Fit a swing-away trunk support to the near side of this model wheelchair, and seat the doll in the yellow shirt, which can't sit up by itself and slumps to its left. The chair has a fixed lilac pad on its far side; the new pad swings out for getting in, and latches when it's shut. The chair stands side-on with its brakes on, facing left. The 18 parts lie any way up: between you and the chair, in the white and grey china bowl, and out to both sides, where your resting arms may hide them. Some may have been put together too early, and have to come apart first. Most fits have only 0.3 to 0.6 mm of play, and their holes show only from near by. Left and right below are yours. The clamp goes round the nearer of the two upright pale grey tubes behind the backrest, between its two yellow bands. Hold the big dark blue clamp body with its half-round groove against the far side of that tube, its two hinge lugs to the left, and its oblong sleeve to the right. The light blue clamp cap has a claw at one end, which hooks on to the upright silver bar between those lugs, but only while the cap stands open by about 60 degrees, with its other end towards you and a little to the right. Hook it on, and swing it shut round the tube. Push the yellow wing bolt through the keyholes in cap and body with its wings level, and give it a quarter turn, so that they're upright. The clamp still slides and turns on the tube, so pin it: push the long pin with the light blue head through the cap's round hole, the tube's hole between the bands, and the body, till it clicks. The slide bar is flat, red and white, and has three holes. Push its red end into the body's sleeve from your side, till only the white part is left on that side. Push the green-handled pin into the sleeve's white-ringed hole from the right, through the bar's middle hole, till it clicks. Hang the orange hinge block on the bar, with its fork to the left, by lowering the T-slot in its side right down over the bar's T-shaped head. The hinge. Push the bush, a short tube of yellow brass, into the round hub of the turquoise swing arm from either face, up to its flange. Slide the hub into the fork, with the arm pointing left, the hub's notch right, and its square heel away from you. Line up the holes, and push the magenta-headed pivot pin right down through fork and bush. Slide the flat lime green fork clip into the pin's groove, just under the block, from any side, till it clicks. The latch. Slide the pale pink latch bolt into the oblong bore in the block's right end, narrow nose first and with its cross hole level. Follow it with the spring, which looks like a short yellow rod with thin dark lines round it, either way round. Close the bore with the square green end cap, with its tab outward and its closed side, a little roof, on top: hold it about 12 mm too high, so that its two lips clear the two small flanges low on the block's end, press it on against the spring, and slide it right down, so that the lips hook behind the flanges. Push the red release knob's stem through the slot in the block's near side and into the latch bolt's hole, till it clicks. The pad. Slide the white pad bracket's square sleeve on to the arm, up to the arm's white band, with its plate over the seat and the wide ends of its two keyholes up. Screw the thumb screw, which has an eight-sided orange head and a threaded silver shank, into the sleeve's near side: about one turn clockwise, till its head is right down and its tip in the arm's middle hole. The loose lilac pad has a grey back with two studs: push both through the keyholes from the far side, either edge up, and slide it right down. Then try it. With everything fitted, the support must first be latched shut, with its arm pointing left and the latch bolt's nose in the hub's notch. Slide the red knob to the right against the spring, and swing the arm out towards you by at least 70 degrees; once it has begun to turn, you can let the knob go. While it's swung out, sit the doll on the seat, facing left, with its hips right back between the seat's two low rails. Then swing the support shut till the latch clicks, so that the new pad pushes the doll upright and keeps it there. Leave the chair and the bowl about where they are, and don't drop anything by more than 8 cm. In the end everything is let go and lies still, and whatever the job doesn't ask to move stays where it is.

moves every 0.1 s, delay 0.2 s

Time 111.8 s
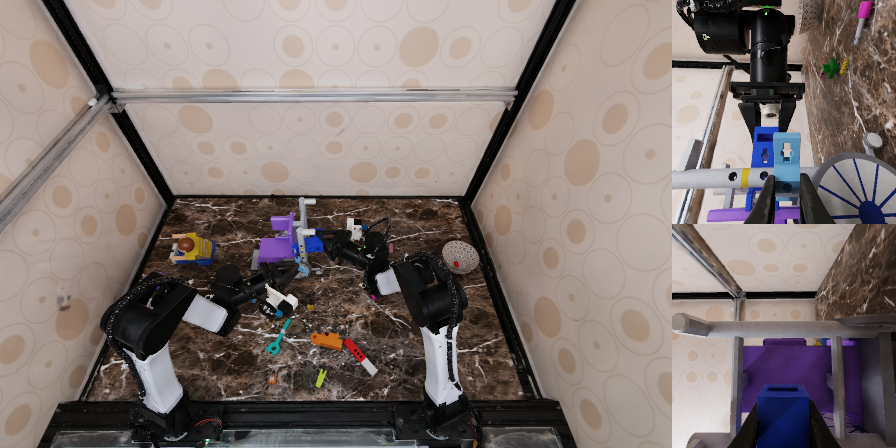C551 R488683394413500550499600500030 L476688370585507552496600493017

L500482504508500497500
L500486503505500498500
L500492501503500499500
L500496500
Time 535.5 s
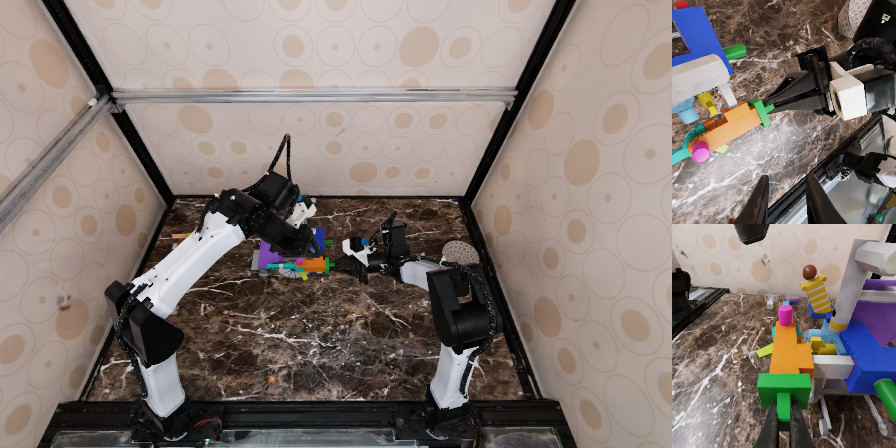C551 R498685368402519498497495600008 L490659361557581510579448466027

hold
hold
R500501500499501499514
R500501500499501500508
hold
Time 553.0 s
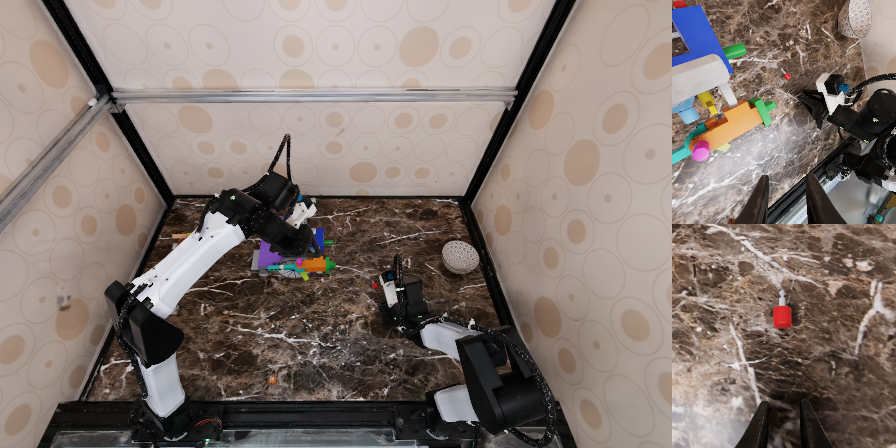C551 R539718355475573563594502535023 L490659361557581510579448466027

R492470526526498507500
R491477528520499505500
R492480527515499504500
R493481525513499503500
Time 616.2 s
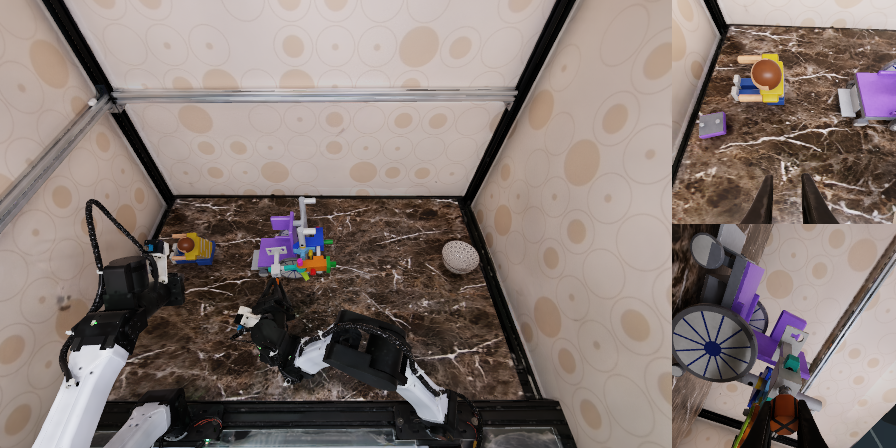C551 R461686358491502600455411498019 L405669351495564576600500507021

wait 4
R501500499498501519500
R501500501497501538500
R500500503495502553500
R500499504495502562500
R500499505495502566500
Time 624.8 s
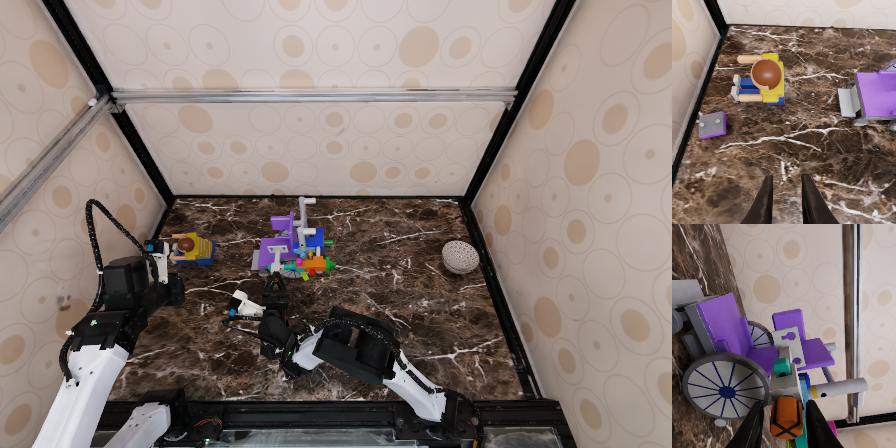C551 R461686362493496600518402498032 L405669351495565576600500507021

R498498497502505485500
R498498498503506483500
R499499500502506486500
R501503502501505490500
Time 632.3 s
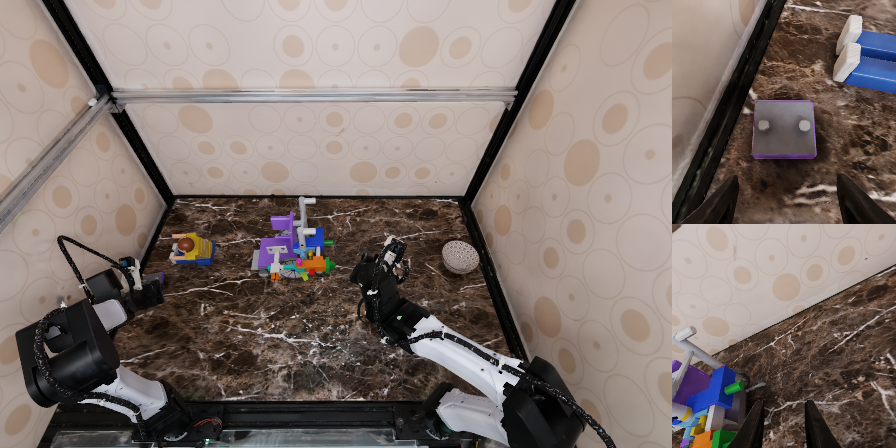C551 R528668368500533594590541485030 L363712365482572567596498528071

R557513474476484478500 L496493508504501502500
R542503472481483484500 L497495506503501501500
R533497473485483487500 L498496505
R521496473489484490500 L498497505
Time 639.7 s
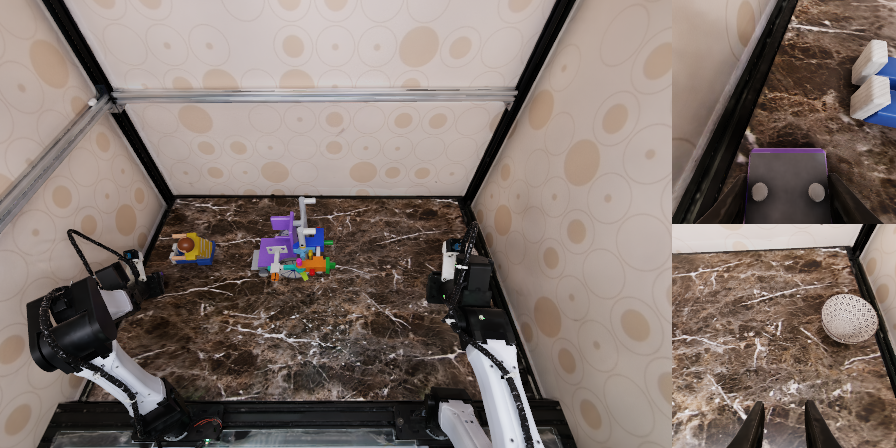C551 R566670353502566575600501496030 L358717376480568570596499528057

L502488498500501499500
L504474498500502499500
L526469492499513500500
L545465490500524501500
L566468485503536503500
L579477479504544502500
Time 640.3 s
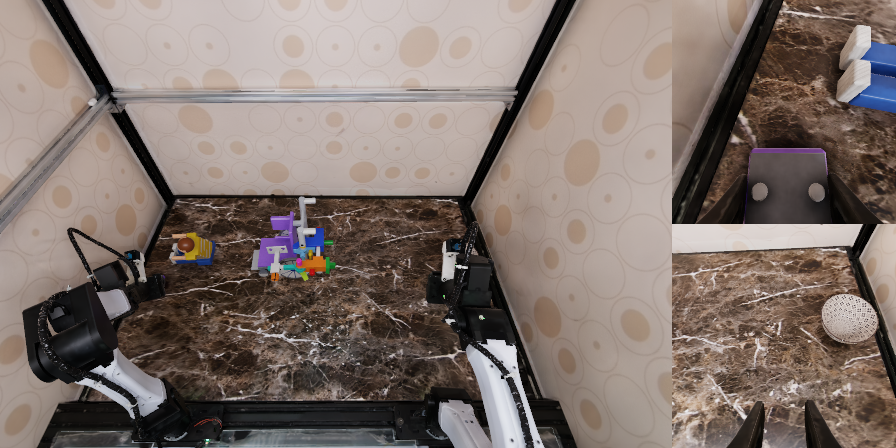C551 R566670353502566575600501496030 L365713371487573567598498521057

L586485476504547501500
L588486477506549501500
L586484478507548501500
L583482477508547500500
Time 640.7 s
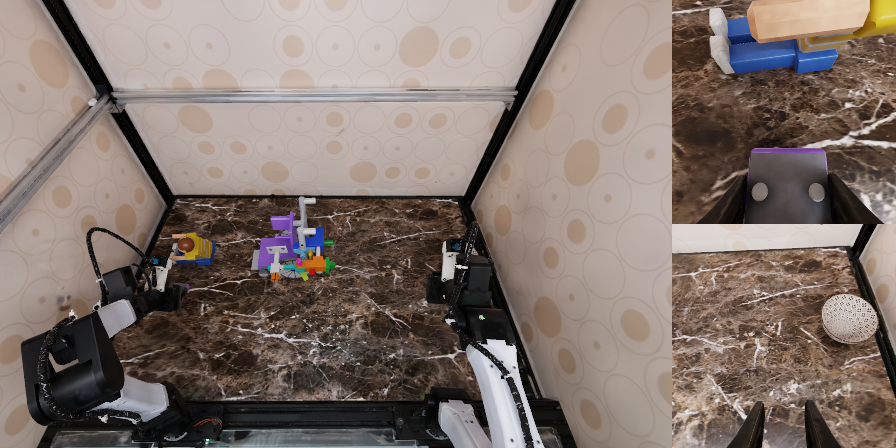C551 R566670353502566575600501496030 L391710361516575564598497479057

L573484477508543499500
L565488476508539498500
L547499481507530498500
L534508488508522498500
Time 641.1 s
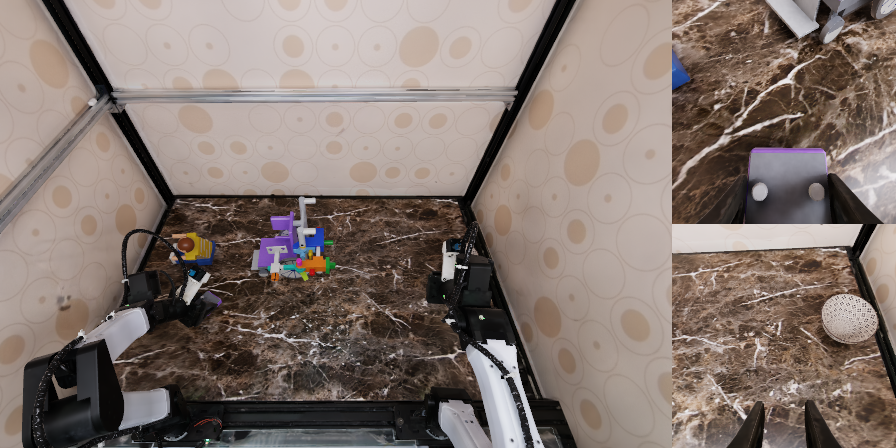C551 R566670353502566575600501496030 L416709352543575551579496438057

L518510499509513498500
L509509508510508498500
L502498517511504498500
L500491519512503498500
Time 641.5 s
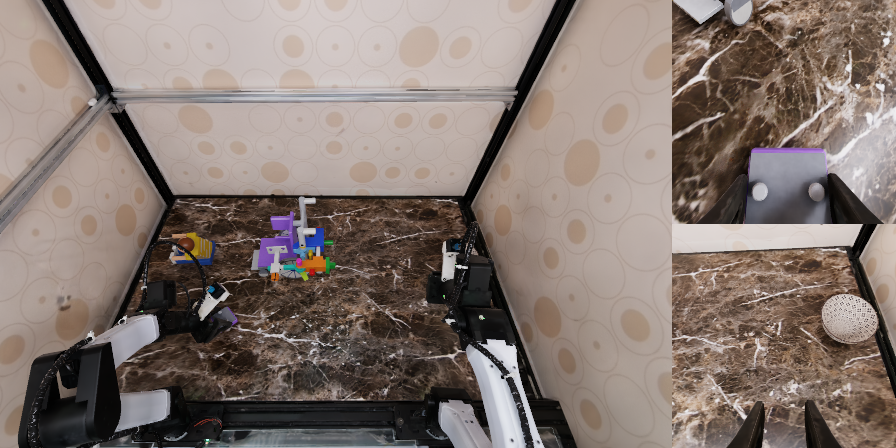C551 R566670353502566575600501496030 L424716344552575540567493426057

L500491515510502499500
L500491514509501499500
L500491513508501499500
L500490513508501499500
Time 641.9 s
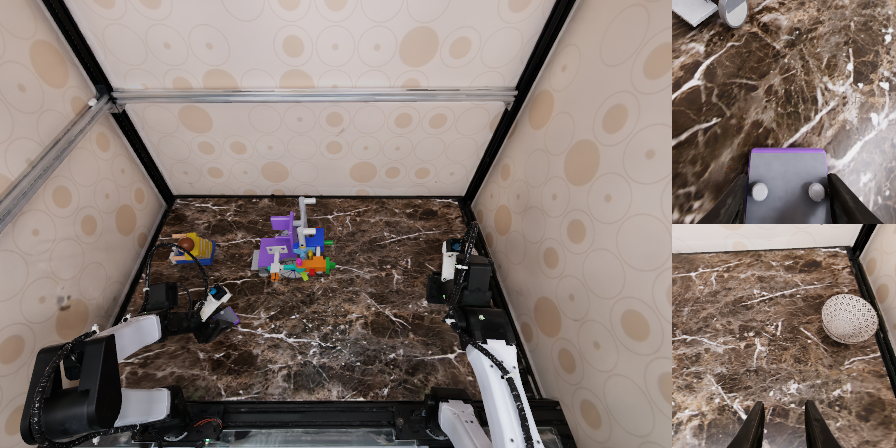C551 R566670353502566575600501496030 L424716345553574542566495425057

L500491512507501498500
L500492509505501498500
L500494507504501499500
L500495505
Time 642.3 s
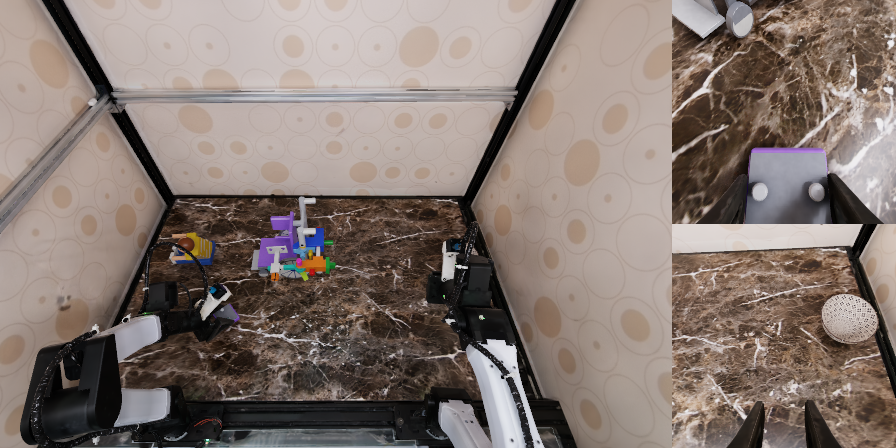C551 R566670353502566575600501496030 L424715347554572545565498424057

L499496504
L499497503
L499498502
L499498502
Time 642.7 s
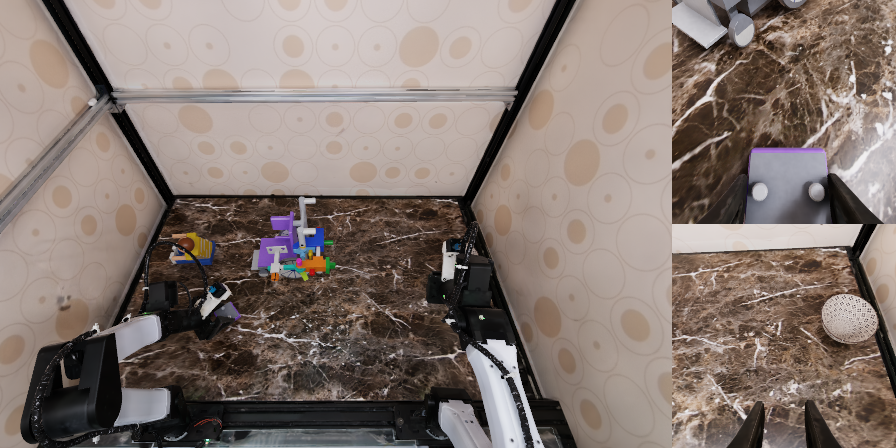C551 R566670353502566575600501496030 L425714348555570545565499424057

L499499501
hold
hold
hold
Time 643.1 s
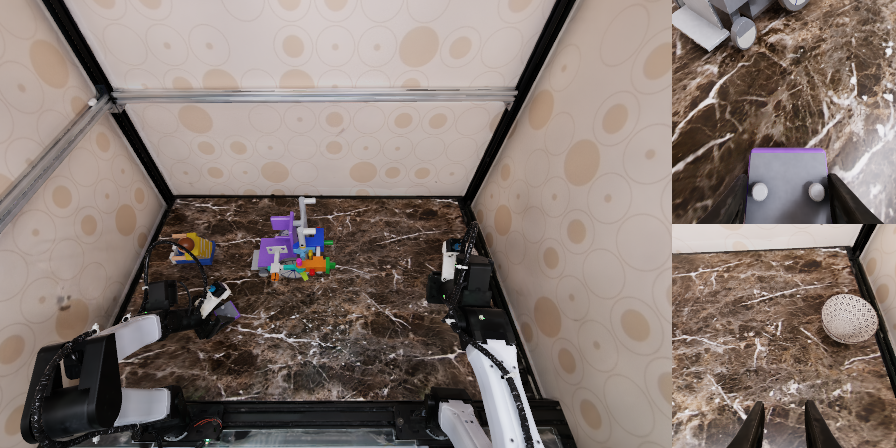C551 R566670353502566575600501496030 L425714348555570546565500424057

L499503500
L498506500501499499500
L498508500
L499512498502499498500
L501514495
L502512494
L502507496
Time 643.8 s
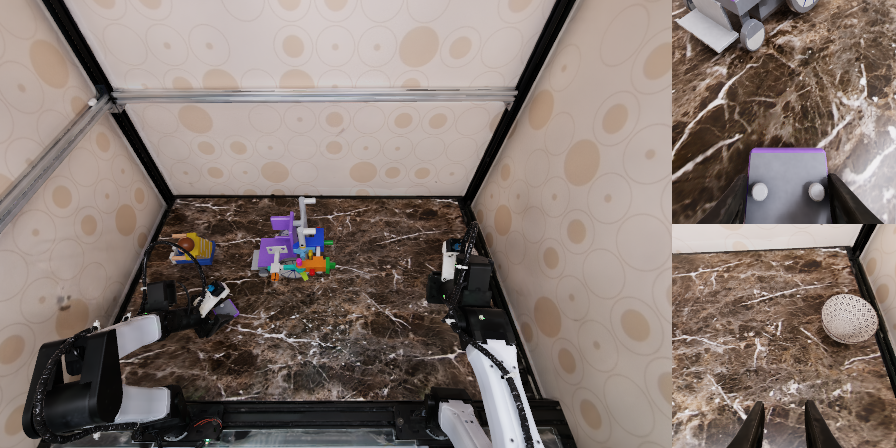C551 R566670353502566575600501496030 L423716349554569549566501425057

L502505496
L502506495
L502506494
L503507493
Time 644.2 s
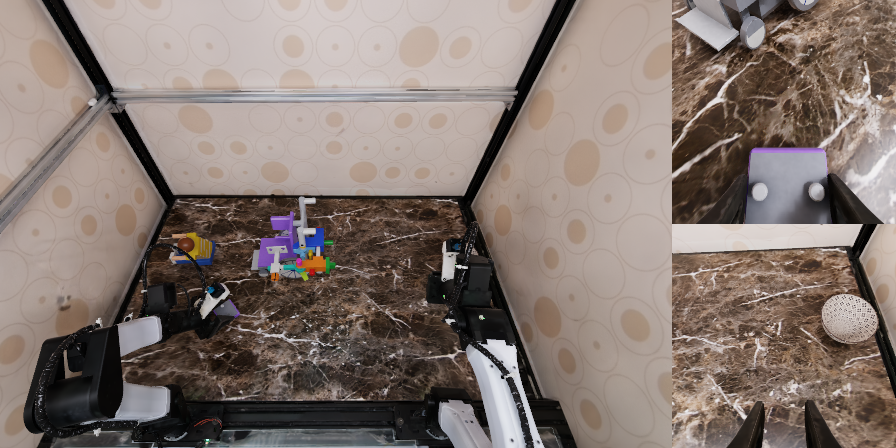C551 R566670353502566575600501496030 L423716350554568550566503425057

L502506493
L501504496
L501504496
L501504496
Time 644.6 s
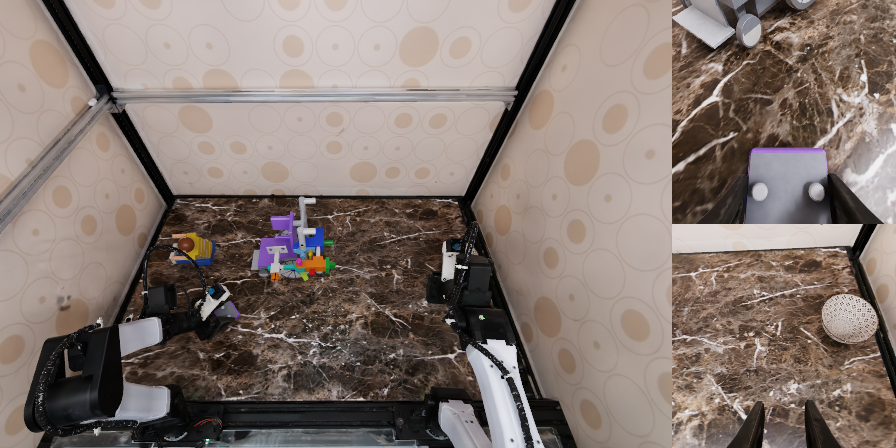C551 R566670353502566575600501496030 L424717349555567550566502425057

L500504497
L500504497
L500504497
L500503497
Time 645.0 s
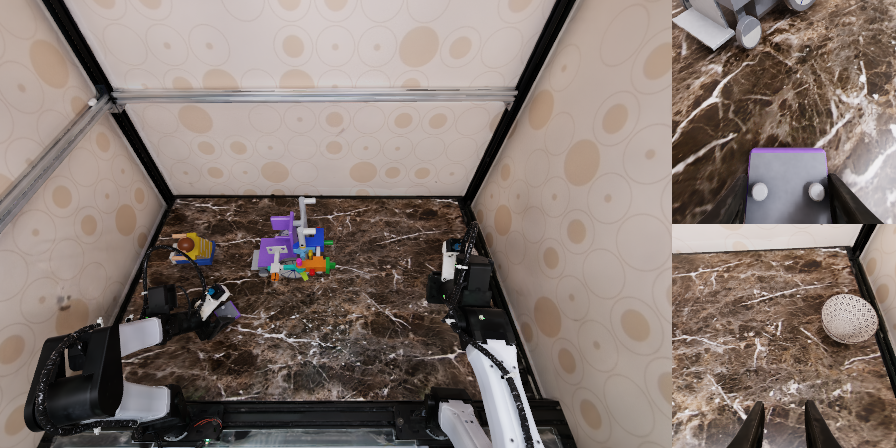C551 R566670353502566575600501496030 L424717349556567550565502424057

L500502498499500500500
L500500499
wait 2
L500500499500500500514
L500500499500500500510
L499499500500500500505
L499495505
L498495506503500501500
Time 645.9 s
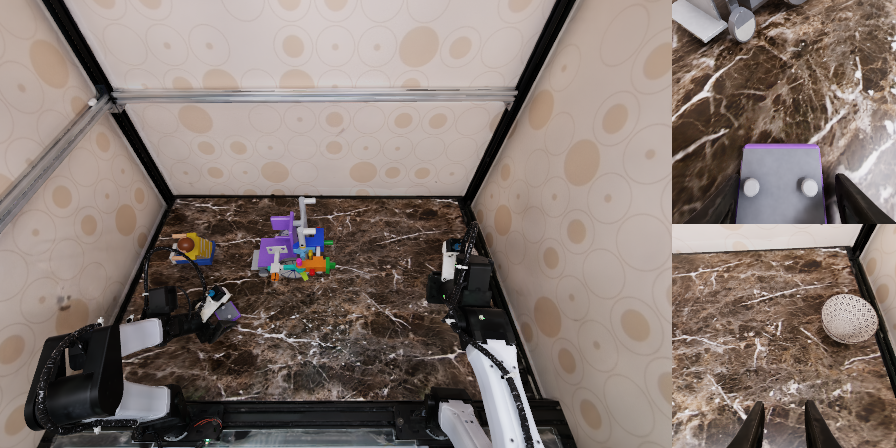C551 R566670353502566575600501496030 L424718348556568548565499424068

L498494507504500501500
L498494507504500501500
L498494507504500501500
L498495506503500501500
L498495506503500501500
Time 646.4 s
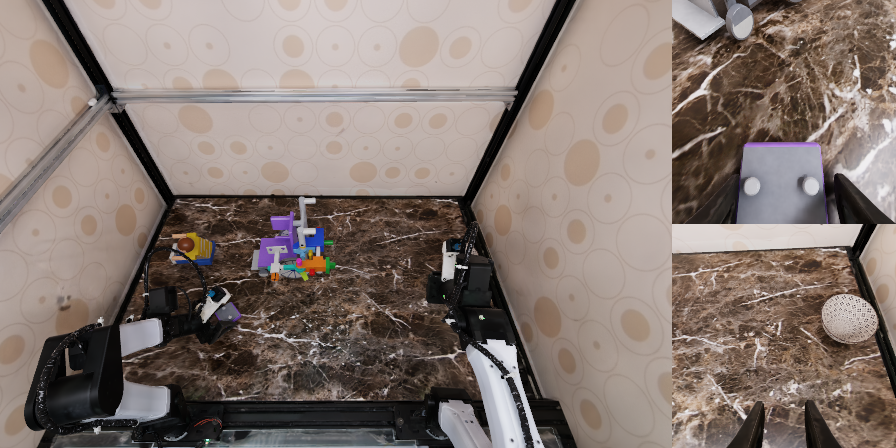C551 R566670353502566575600501496030 L424718348556568548565499424067

L499496504
L499498502
hold
hold
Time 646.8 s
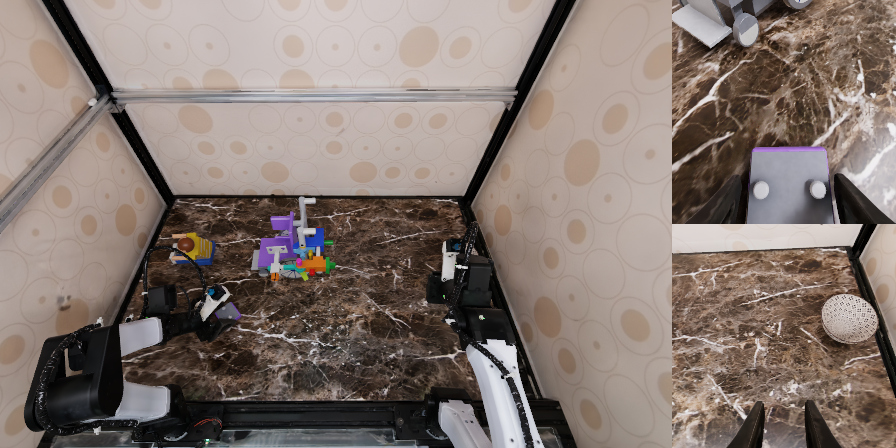C551 R566670353502566575600501496030 L424717349556567549565501424067

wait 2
R490503504499498500508 L495495495
R479506508498496501508 L491489490
R462510512498493501520 L483476488498495501500
R453511515498493501516 L481467487496492500500
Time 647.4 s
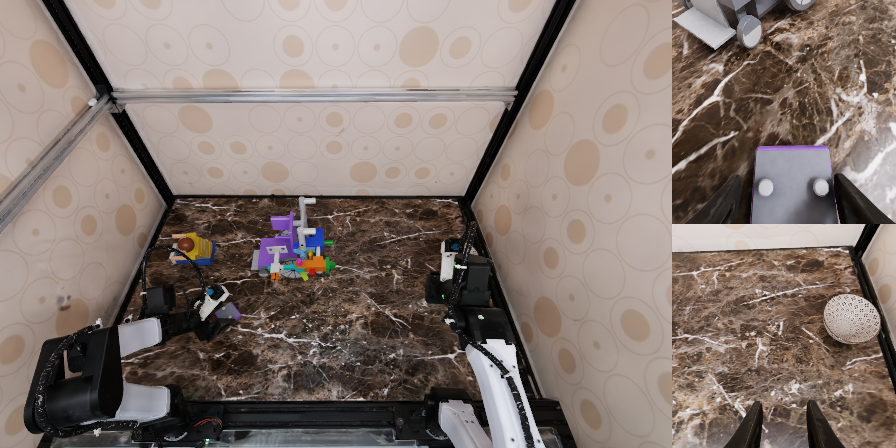C551 R562671354499567575600501500037 L422715349554567551567503425067

R440512513499493501524 L480453493493479500500
R433513512500494501516 L480446497490467499500
R428510507501494501509 L482446498490459496500
R427507505503495501500 L482450498491454492500
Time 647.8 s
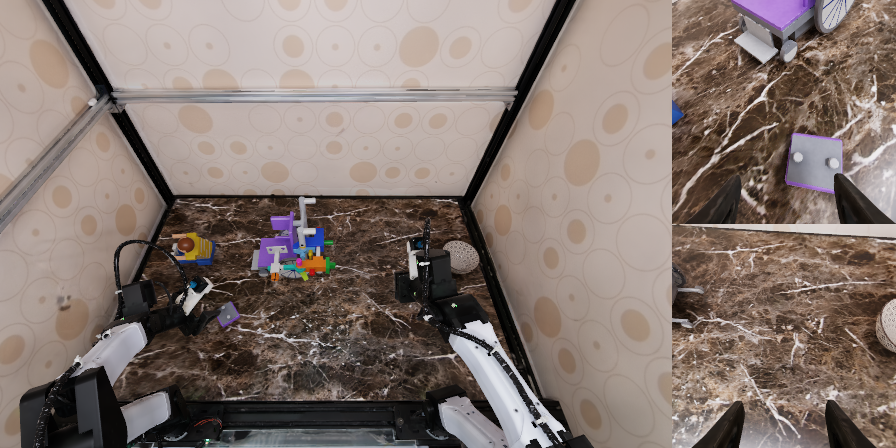C551 R544677356489571570599501515064 L415701350544566561575510435067

R427502501504495501500 L481461496492455489500
R426500498505495502500 L480466496494456489500
R426500494505495502500 L480471497495461490500
R425502492505495503500 L481473498497465492500
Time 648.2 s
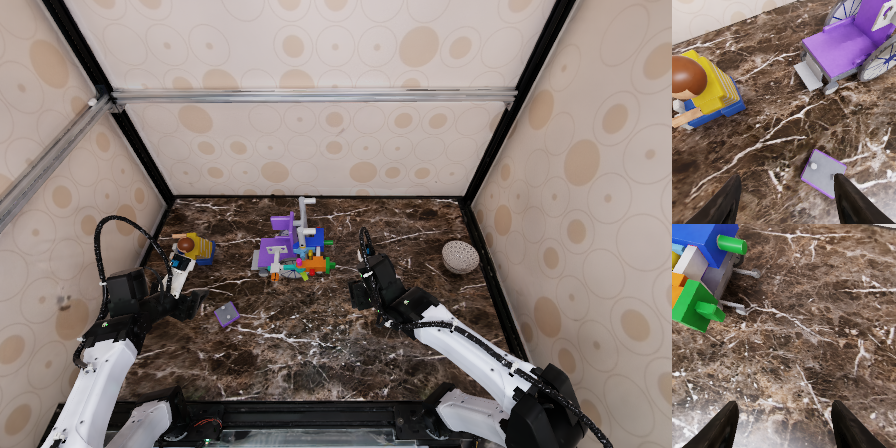C551 R514684354478573565595500532068 L410679351519564574595506471067

R425503490505495503500 L482479499497471494500
R424504488504494503500 L485484499498477496500
R424505489504493503500 L489492498498484497500
R422507491503493502500 L493498499498489498500
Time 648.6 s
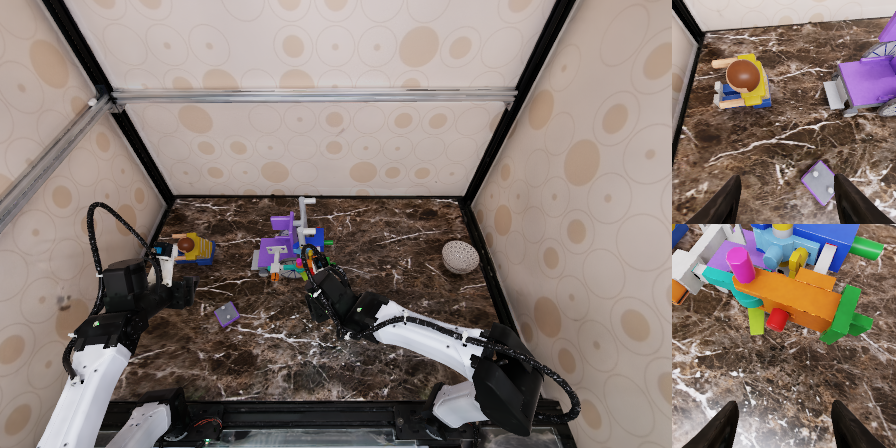C551 R487687348469572562589500545068 L407670352502564577600501497067

R423512493502492502500 L496502499498493499500
R422517493501492501500 L498501500498496499500
R428522491501491501500 L498500501499497500500
R430526489501491501500
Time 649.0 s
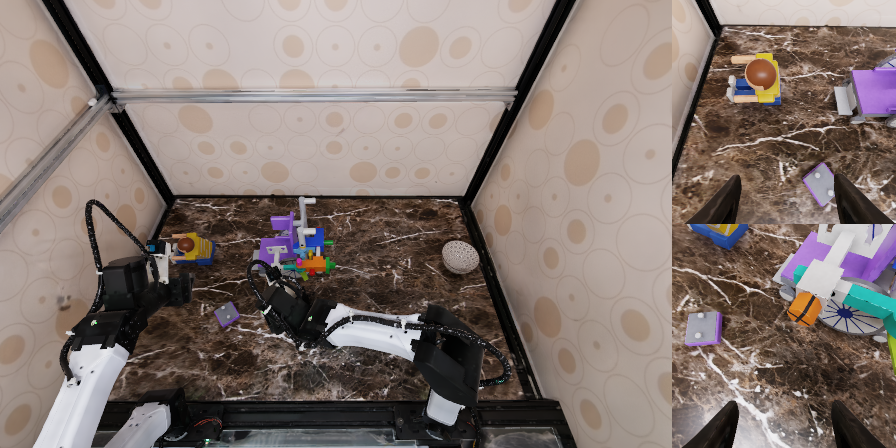C551 R460692343461571559583500556068 L405670351497565576600499504067

R440528489500491500500
R446529489500492500500
R458528496500494500500
R467528501500495500500
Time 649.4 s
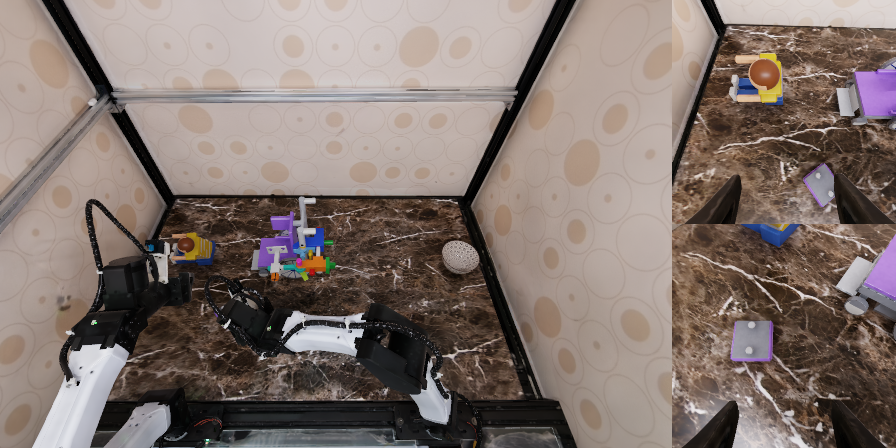C551 R439701339455571555578501563068 L405669351496564576600500506067

R478524507500497499500
R484520511
R491512509
R496506507
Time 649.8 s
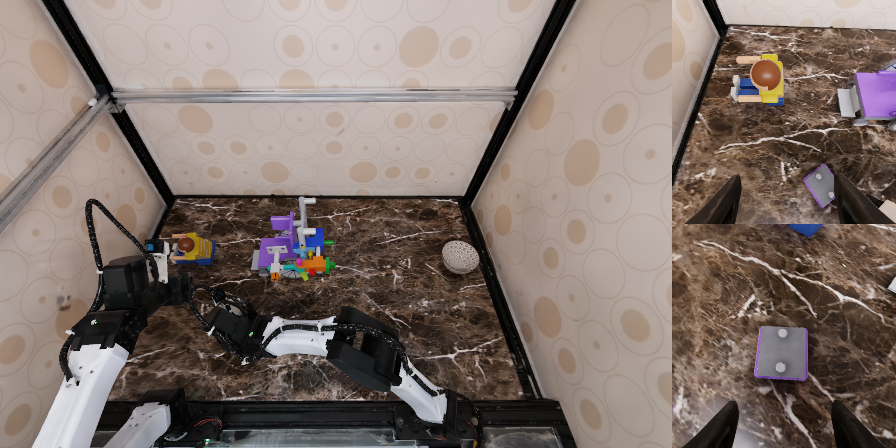C551 R431708339453571553575501566068 L405669351495565576600500506067

R500504505
R500504505
R500504505
R501504505
R501504505
R501505504
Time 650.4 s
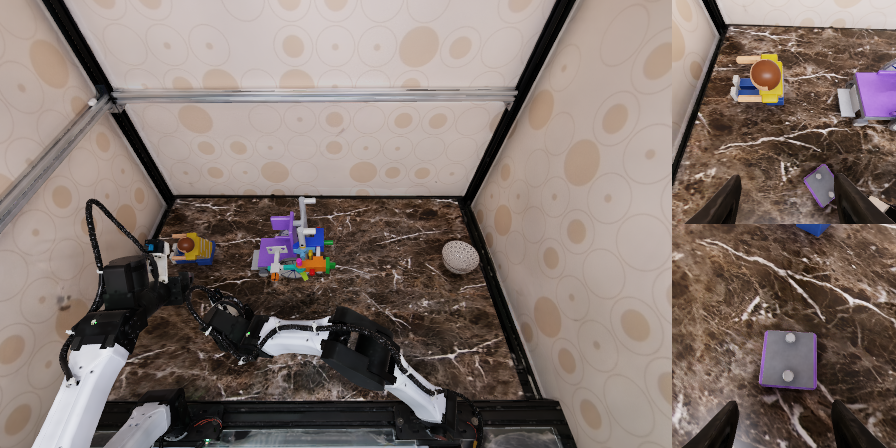C551 R429709340452571552575501567068 L405669351495565576600500506067

R501504502
hold
hold
hold
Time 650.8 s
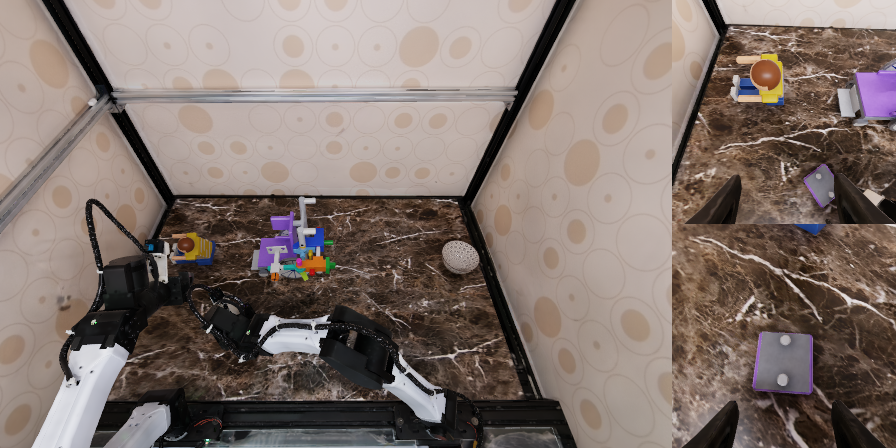C551 R429711341453571552575500567068 L405669351495565576600500506067

hold
R495505505500501501500
R491509509500502501500
R491510510
R493511510500503500500
R495509509500503500500
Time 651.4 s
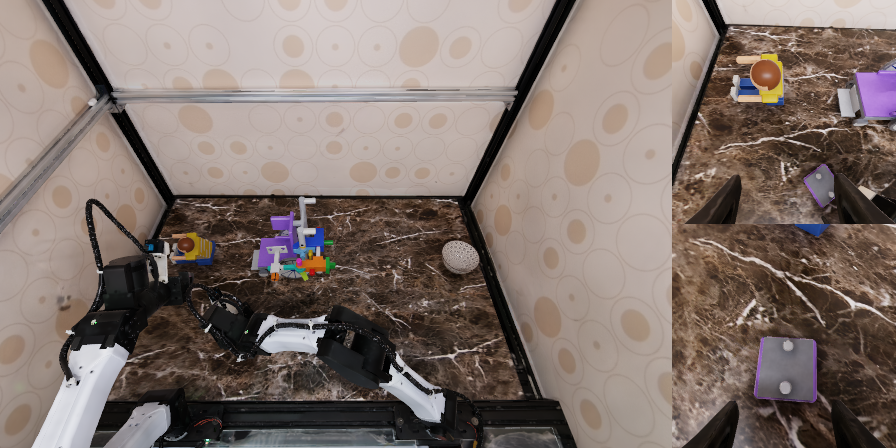C551 R427712342453571553575501566068 L405669351495565576600500506067

R494506509500504500500
R496506508500504500500
R499506507499504499500
R502509506499504499500
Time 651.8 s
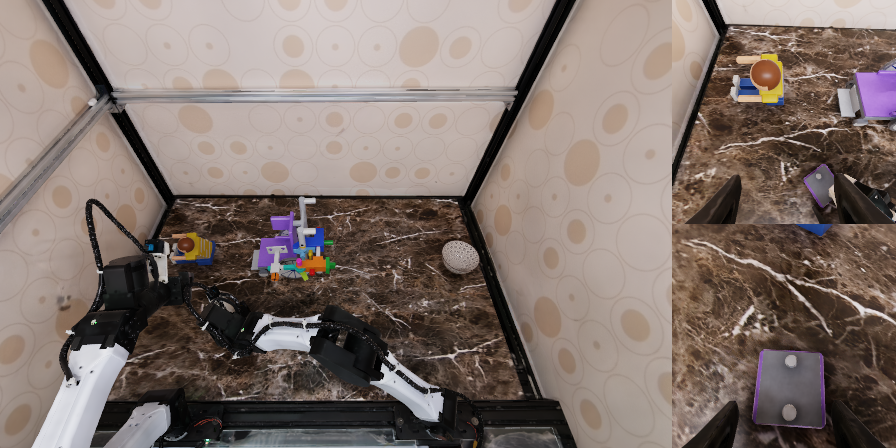C551 R424714345453570553575501566068 L405669351495565576600500506067

R503510506499504498500
R503512506499504498500
R503510505499504498500
R504507504500504499500
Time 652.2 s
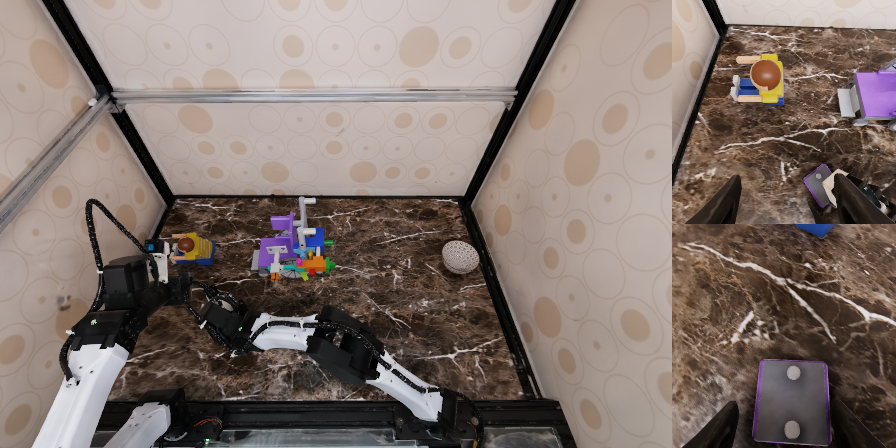C551 R422716346453570554576502565068 L405669351495565576600500506067

R505505503500503499500
R505503503500503499500
R505503503500503499500
R505503503500503499500
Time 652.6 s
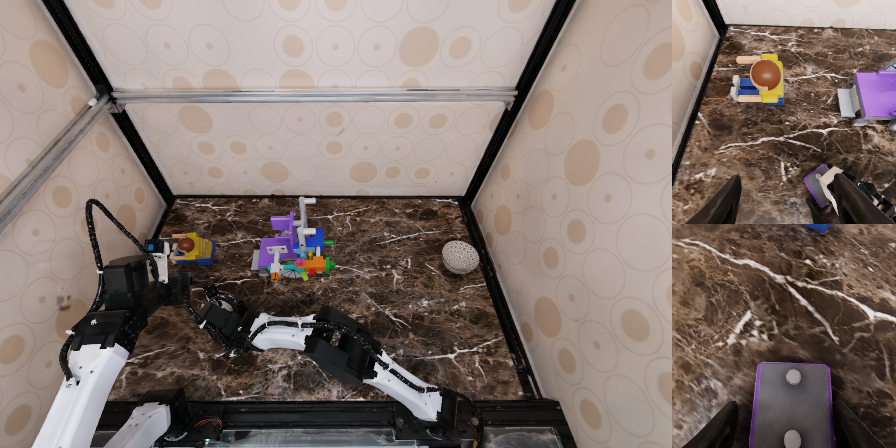C551 R422717346453570554576502565068 L405669351495565576600500506067

R505503502500503499500
R505503501
R504503500
R503504500
R503504499
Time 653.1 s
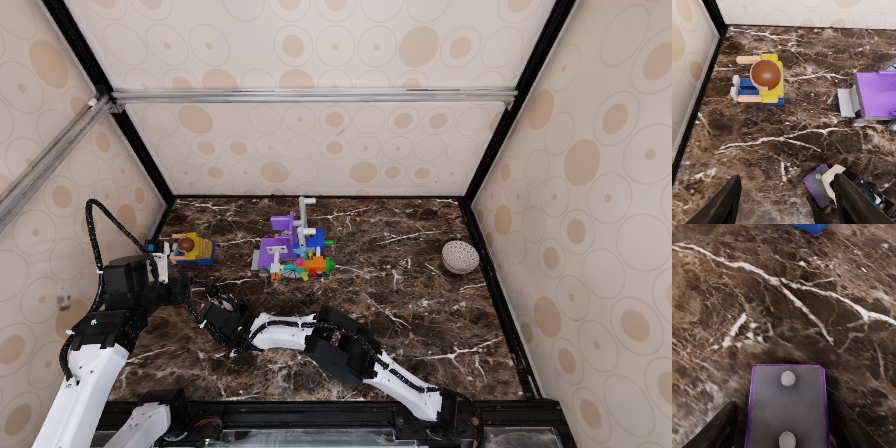C551 R422717347454570555578502563068 L405669351495565576600500506067

R502503499
R502503499
R501503499
R501502499
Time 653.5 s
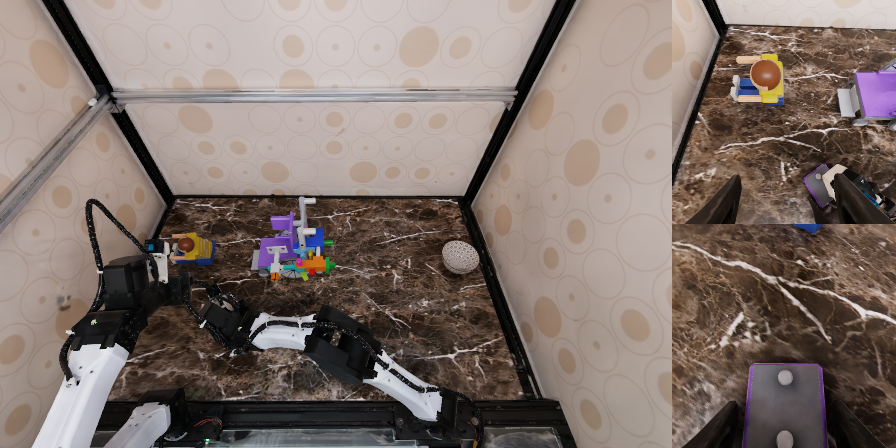C551 R423717347455570555578501562068 L405669351495565576600500506067

R501502499
R501502499
R501502499
hold
R499500498
R498499496
R498499497
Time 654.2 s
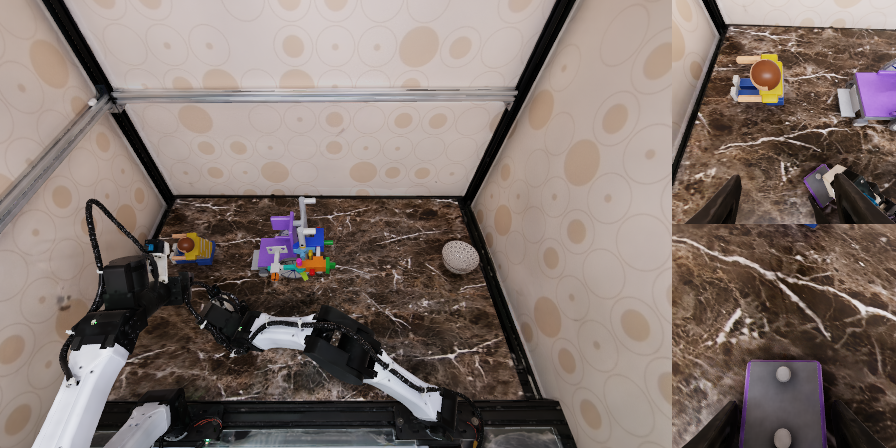C551 R423718347456571555579501562068 L405669351495565576600500506067

R499500498
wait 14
R499499500500499500495
R500500500500499500495
R500499500500499500490
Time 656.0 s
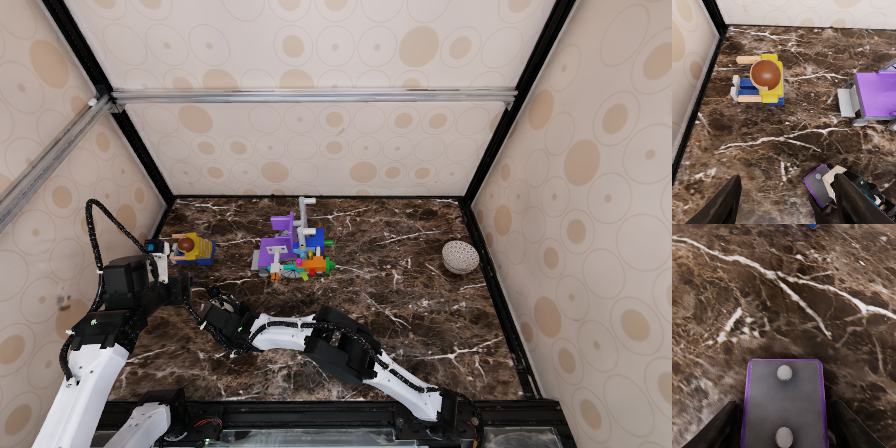C551 R423718347456571555578501562067 L405669351495565576600500506067

R500499500500499500490
R499499500500499500490
R499498501500499500490
R499499500500500500490
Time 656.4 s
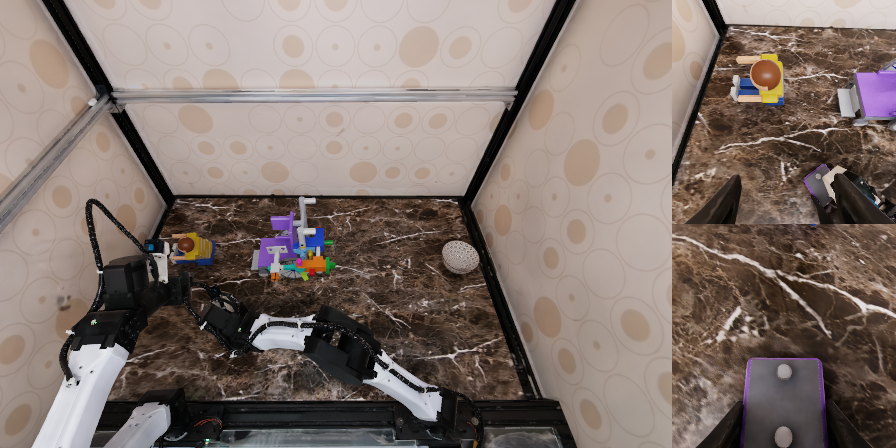C551 R423718347456571555578501562056 L405669351495565576600500506067

R499499501500500500495
R499499500500500500495
R499499500500500500495
R499498500500500500505
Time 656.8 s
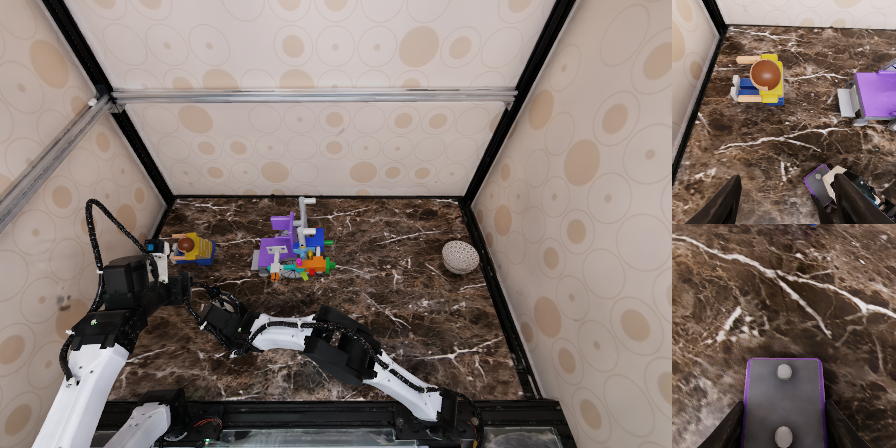C551 R423718347456571555578501562055 L405669351495565576600500506067

hold
hold
hold
hold
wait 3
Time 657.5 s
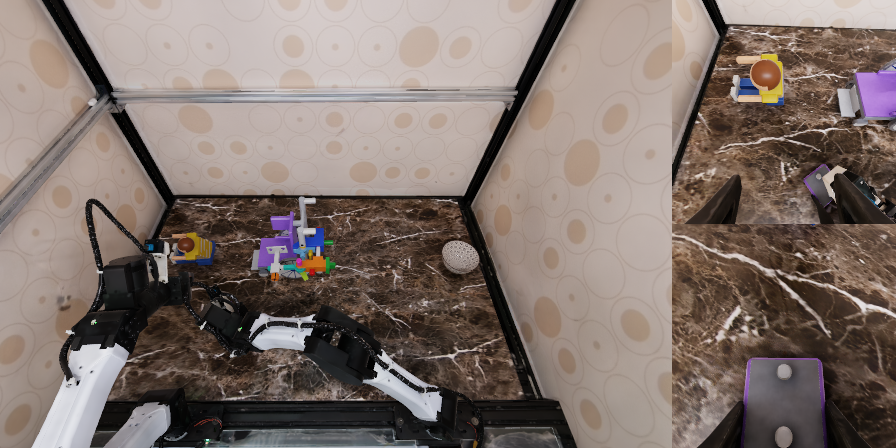C551 R424718347456571555578500562055 L405669351495565576600500506067

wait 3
R501486500500499500500
R503472500
R524464497498490495500
R545455494497483491500
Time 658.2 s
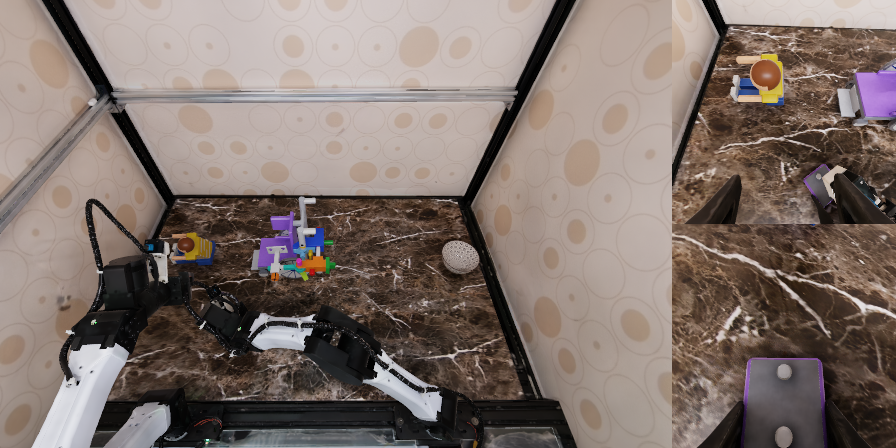C551 R424718347457572555578499562055 L405669351495565576600500506067

R568452486496475489500
R579453485496471489500
R582467476496468491500
R581482466495466491500
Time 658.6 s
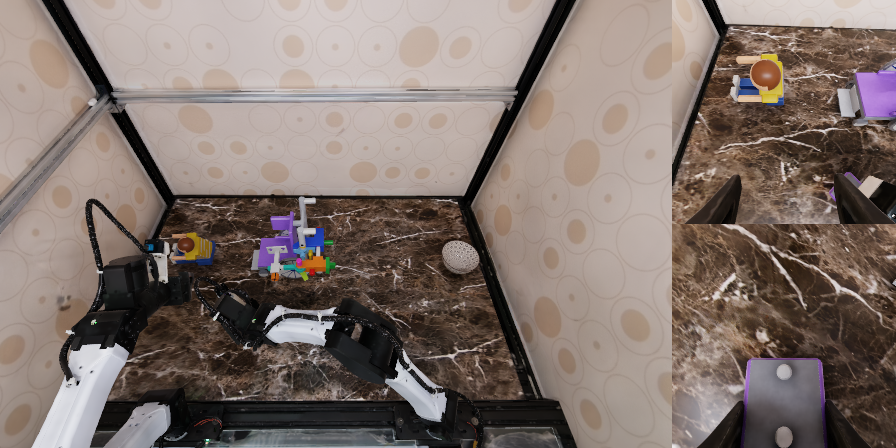C551 R442708344457579543566494575055 L405669351495565576600500506067

R579495456494466492500
R576500452494466494500
R574504448496465499500 L510499498502499492500
R573507445497463502500 L520498496503499484500
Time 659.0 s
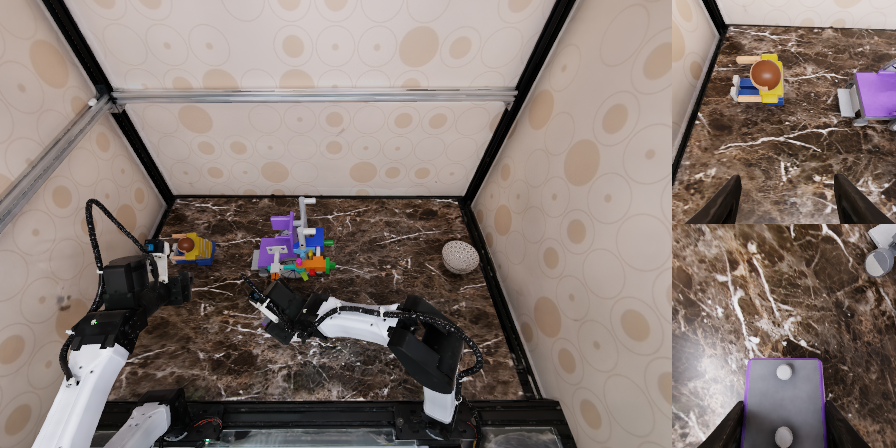C551 R469705334456586526541493591055 L405669351495565576600500506067

R564508448503460510500 L537498495506498472500
R552506451508455517500 L550499494507497463500
R525495469520455525500 L563502496509496455500
R502482487529456530500 L569502499510495451500
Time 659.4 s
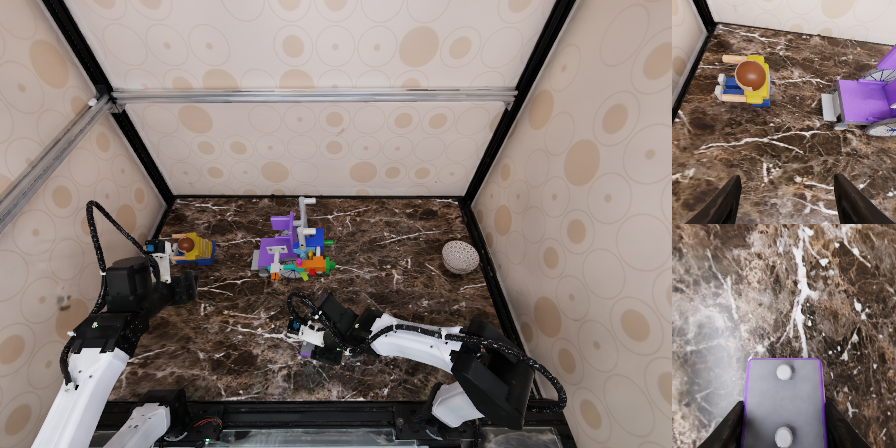C551 R494710319449586509509495599055 L414667350507560580598481505067

R478463511539461534500 L568498500510493448500
R467450527546465535500 L562492501511491448500
R461436540551472534500 L554485497509490445500
R460430547554476532500 L549480492509490443500
